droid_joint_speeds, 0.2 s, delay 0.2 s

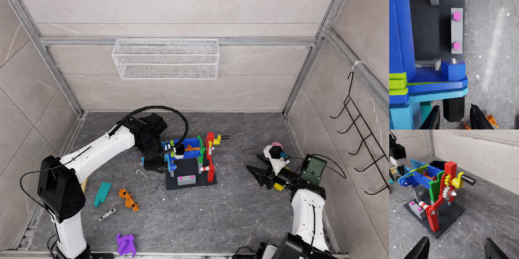R joints -30 65 39 -23 -71 -48, 287 -287 217, 65 72 -25, 74 -67 0, 60. L joints -34 110 98 -71 13 47, 307 55 149, -2 -25 -97, -99 -14 6, 35. Camera -115 -77 873, 65 1 -76, 1 -100 0

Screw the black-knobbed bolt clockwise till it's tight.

[0.00, 0.00, 0.00, 0.00, 0.00, 0.00, 0.36, 0.00, 0.00, -0.01, 0.00, 0.00, 0.01, 0.64]
